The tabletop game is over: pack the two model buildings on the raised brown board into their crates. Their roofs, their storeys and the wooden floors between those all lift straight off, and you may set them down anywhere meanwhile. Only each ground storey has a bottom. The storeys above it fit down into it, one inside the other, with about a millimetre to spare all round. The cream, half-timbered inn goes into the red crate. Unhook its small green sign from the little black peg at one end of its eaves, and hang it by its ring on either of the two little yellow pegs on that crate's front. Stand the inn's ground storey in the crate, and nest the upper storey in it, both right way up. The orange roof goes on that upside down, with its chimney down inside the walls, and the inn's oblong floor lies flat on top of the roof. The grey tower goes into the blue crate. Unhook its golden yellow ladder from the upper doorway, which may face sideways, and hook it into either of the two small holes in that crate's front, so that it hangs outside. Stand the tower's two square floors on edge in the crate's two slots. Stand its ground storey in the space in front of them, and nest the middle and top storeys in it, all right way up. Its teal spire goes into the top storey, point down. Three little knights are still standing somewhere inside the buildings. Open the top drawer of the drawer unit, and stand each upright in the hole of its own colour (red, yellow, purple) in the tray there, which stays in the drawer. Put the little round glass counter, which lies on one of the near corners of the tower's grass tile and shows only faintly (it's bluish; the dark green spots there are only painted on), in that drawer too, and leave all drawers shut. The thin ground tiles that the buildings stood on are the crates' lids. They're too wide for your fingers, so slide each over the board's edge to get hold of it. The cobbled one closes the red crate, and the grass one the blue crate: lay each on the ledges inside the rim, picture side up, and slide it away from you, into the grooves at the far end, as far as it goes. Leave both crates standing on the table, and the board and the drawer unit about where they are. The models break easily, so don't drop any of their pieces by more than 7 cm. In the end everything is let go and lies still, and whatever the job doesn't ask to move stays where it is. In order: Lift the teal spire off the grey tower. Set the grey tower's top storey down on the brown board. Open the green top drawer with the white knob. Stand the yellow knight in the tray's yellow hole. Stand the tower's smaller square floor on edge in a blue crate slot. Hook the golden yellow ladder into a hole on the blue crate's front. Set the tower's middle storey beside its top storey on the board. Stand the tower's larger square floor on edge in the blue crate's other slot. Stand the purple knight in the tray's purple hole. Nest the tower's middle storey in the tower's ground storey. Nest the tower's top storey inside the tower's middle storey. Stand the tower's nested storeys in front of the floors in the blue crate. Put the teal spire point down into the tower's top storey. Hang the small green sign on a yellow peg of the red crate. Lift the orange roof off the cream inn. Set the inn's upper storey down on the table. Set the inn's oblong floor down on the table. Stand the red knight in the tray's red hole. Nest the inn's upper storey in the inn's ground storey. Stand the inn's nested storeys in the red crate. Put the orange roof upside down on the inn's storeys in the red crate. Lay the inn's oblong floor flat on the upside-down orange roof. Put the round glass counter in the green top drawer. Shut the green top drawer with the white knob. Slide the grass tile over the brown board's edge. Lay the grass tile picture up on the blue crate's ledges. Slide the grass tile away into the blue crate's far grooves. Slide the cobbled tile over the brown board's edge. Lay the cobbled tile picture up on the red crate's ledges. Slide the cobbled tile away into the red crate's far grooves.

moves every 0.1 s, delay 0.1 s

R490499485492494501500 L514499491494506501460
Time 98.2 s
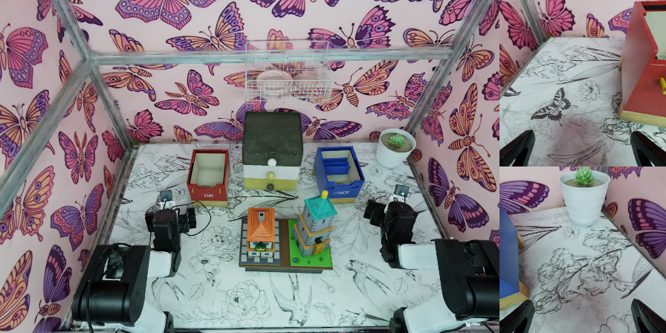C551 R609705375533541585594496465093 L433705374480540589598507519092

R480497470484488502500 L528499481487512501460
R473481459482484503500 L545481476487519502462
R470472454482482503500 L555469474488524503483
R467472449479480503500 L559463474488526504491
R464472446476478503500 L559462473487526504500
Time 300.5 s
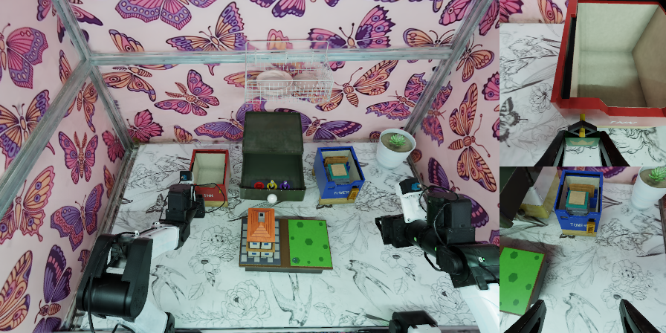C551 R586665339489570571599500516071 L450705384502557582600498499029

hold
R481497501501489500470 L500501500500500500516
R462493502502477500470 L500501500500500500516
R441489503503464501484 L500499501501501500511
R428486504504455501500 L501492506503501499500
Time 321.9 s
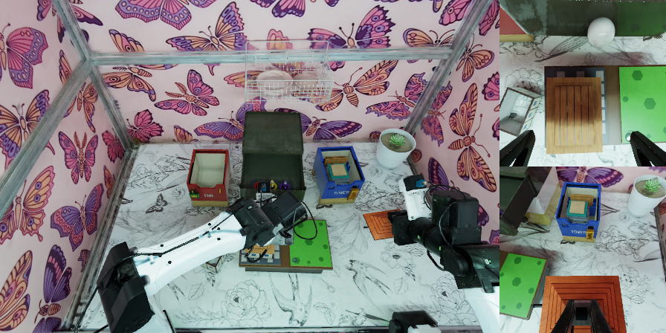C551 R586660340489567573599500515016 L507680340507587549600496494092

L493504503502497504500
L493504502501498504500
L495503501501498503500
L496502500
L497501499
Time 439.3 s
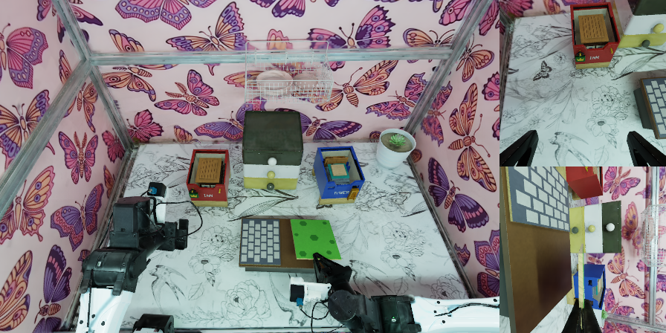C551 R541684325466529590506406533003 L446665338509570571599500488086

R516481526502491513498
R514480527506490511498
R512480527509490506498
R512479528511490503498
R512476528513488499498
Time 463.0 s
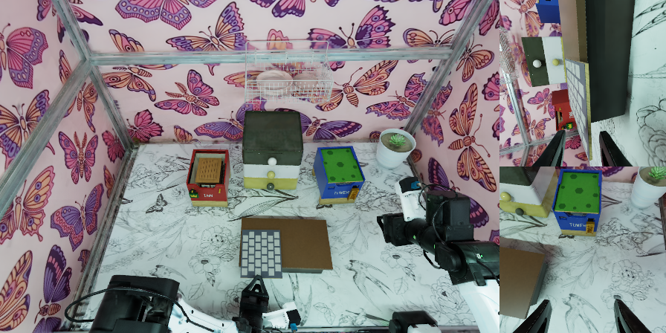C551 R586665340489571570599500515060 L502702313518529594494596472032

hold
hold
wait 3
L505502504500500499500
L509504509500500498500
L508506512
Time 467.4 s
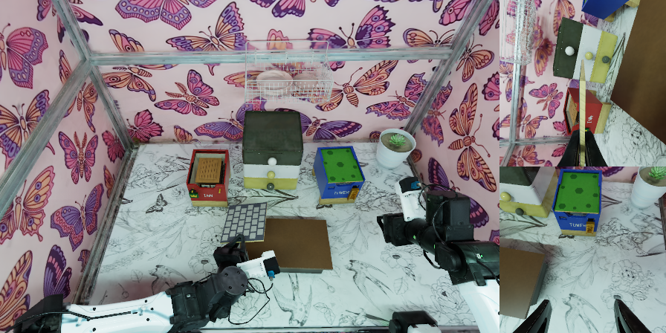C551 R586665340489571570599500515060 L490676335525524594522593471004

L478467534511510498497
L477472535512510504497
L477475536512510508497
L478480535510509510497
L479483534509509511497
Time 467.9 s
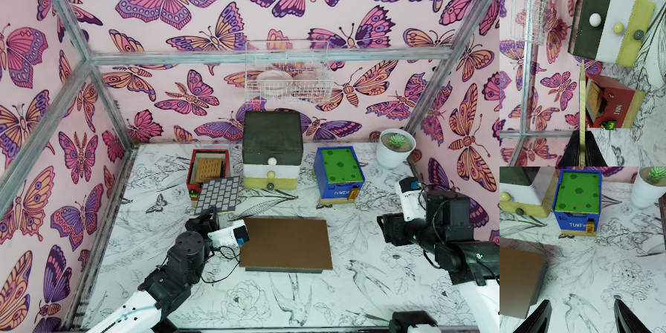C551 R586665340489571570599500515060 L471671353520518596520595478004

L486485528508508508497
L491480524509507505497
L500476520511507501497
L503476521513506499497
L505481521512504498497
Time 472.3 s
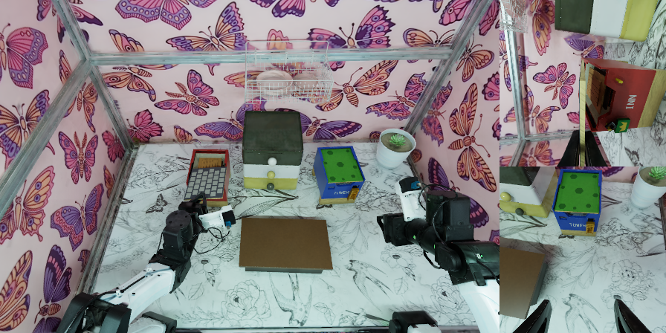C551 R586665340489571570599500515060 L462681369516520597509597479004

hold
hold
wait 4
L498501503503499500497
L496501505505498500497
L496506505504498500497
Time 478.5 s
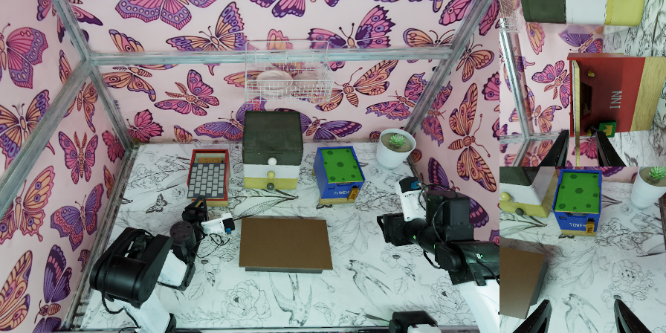C551 R586665340489571570599500515060 L460693373514511598504599488025

L500513486472492460500
L499518488466488458500
L499519491463486457500
L498521488460483459474
L498523485458480461474
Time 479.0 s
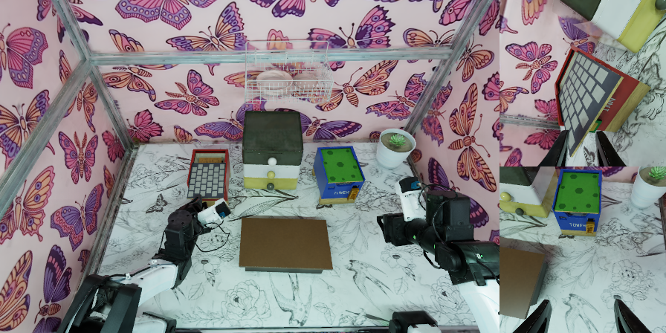C551 R586665340489571570599500515060 L460689371513529595550581468017

L498524481455477465491
L497522479455475468500
L496519477455472471500
L496521474454470474500
L497521472453468478500
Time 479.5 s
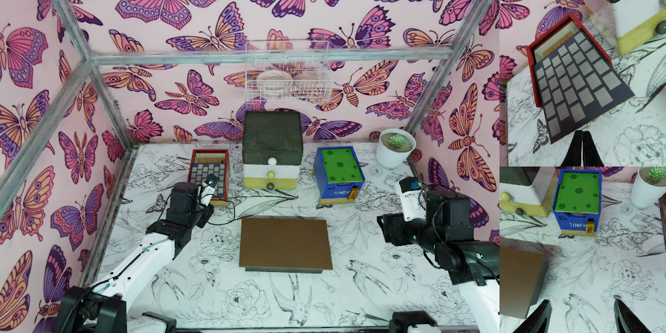C551 R586665340489571570599500515060 L460688371509563577585536461000

L497518470454466481500
L497513473459468486500
L498509475463470489500
L499506481473477492500
L500503488481484495500
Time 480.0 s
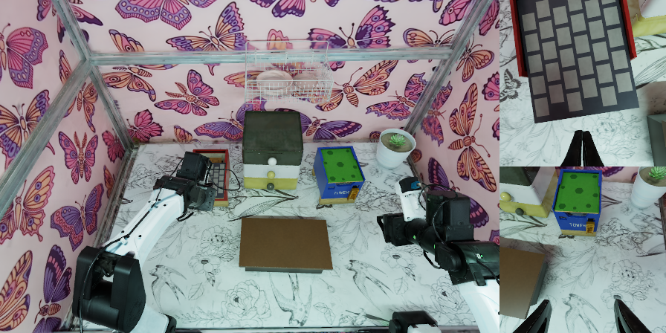C551 R586665340489571570599500515060 L460689370502589546599505486000

L499503487487490497500
L499503488491494498500
L498503488493496499500
L498503490495497500500
L499502492496498500500
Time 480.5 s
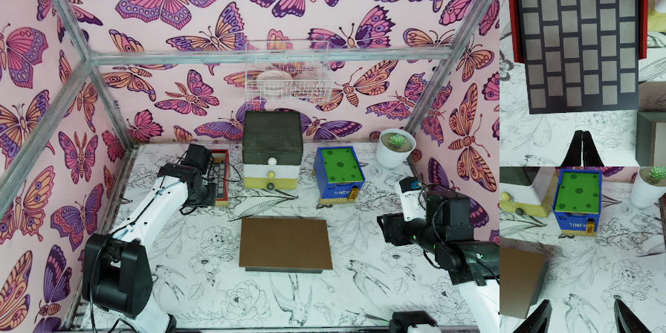C551 R586665340489571570599500515060 L461689369502593536600500496000

L499501493496498500500
L499501494497499500500
L500501496
L500501498
hold
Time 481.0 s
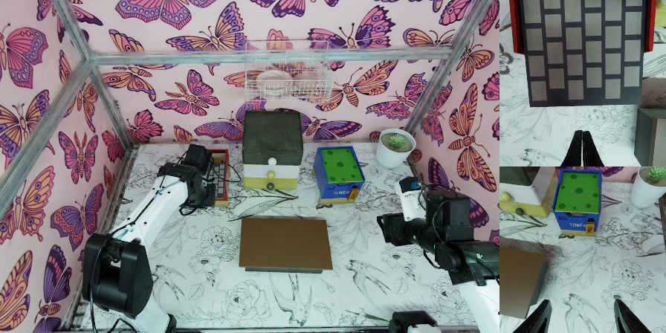C551 R586665340489571570599500515060 L461690367501594533600500498000

hold
hold
hold
L501506507501500500500
L501513512502499500500
L500518515
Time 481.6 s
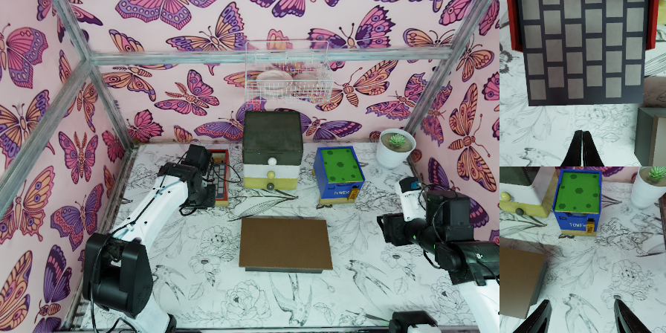C551 R586665340489571570599500515060 L461691368501595532600500498000

L499520515501498500500
L498516516
L497512518499499501500
L498505523
L498498529
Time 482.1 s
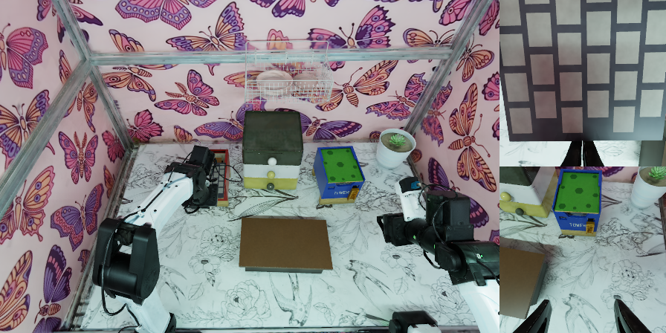C551 R586665340489571570599500515060 L461697373500595530600500499000

L498496527
L498498523
L498500517
L498500514
L497501511
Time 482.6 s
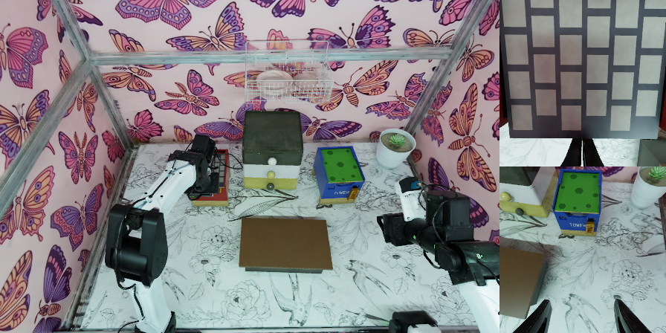C551 R586665340489571570599500515060 L461696383500595532600500501000

L497500511500501501500
L497501507
L498500505
L498500505
L498500505
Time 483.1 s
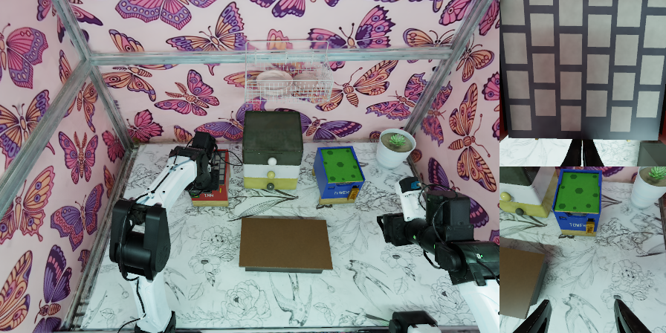C551 R586665340489571570599500515060 L461697385500595531600500501000

L498500505
L498500505
L498500505
L499499505
L499499505
L499499505
L499499505
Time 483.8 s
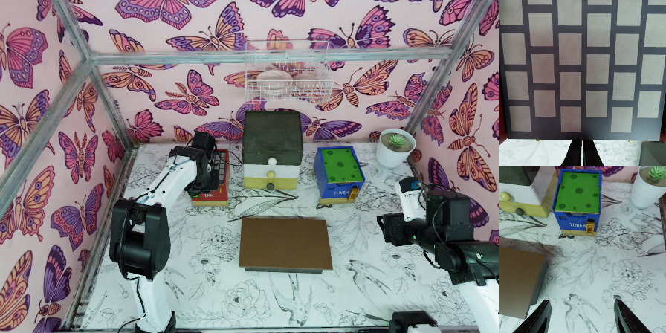C551 R586665340489571570599500515060 L461697385500595530600500499000

L499499505
L499499504
L499499504
L500499504
L499499504
L499499504
L500499504
L500499504
L501490494503500499500
L503481484504500499500
L496469467510502499540
L490458451514504499540
L483452429515506500540
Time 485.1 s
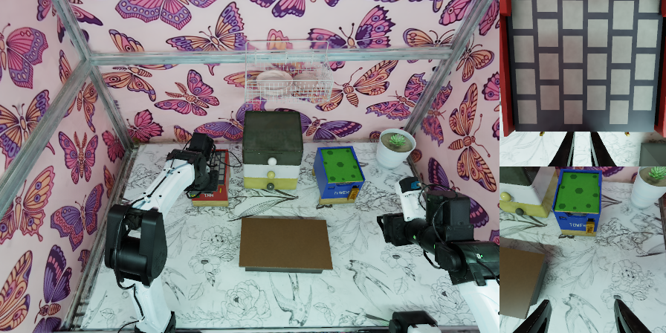C551 R586665340489571570599500515060 L460693383501593537600499499026

L479453420515508500521
L478461415514509501514
L479469412512510501500
L484475419510510501500
L487482425507510500500
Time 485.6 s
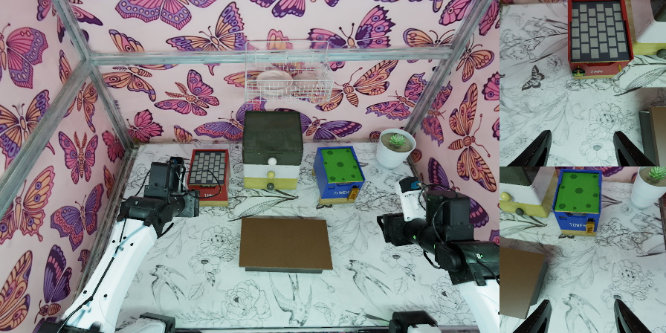C551 R586665340489571570599500515060 L450671357504576565600500494059

L491494440502508500500
L495504452498506500500
L502515465493506500500
L507522474490506500500
L508525479489506500500
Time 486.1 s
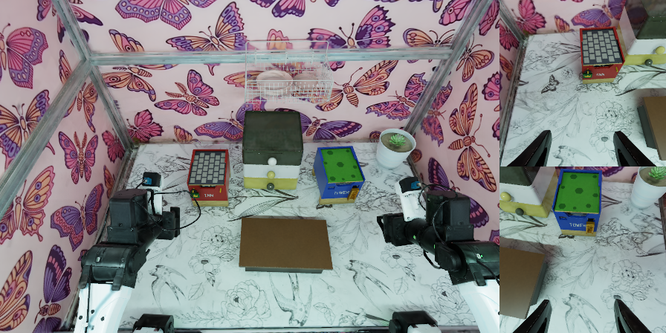C551 R586665340489571570599500515060 L444659343505563578600502493059

L508524480489505499500
L508523481490505499500
L508522481490505499500
L506520482491504499500
L504513486493503499500
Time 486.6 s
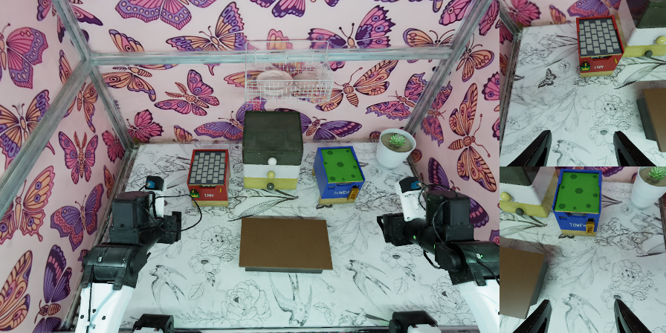C551 R586665340489571570599500515060 L445663341507567574600501490059

L502507490496501500500
L502504495
L500502498
hold
L498501501
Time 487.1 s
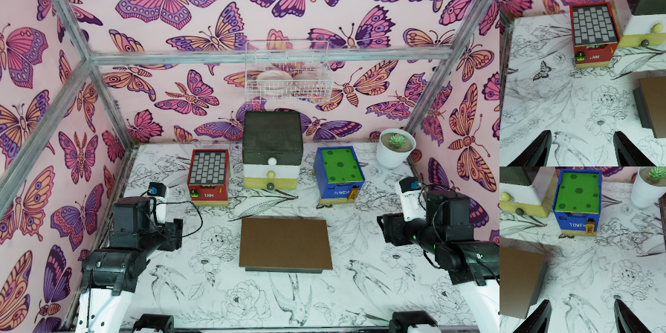C551 R586665340489571570599500515060 L446665338509570571599500488059

L498500502
L499500502
L499499502
L499499502
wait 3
L500498501
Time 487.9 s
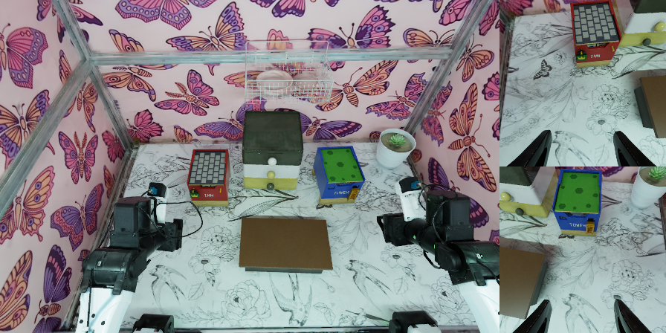C551 R586665340489571570599500515060 L445665338508571570599500488059

L501498501
L501498501
hold
hold
hold
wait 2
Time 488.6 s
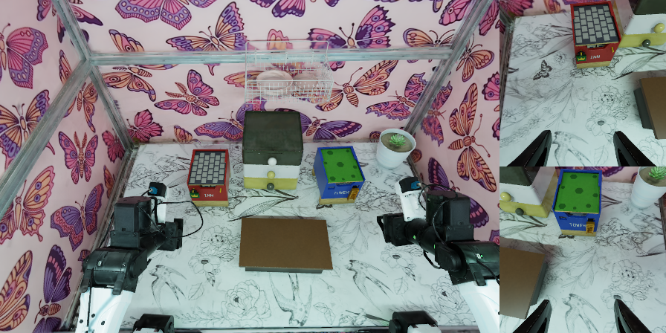C551 R586665340489571570599500515060 L446665338508570571599500488059

hold
hold
hold
hold
hold
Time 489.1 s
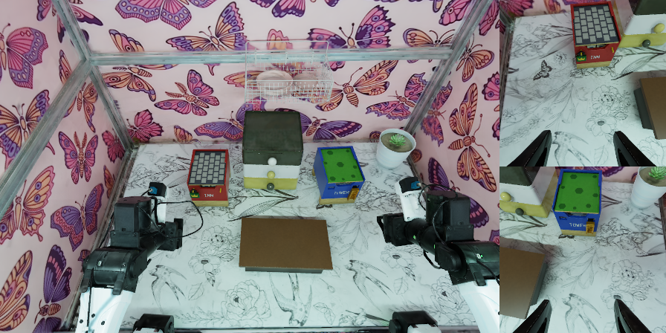C551 R586665340489571570599500515060 L446665338508570571599500488059

hold
hold
hold
hold
hold
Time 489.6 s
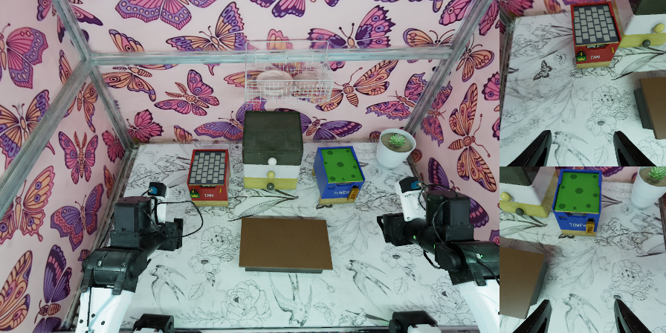C551 R586665340489571570599500515060 L446665338508570571599500488059

done
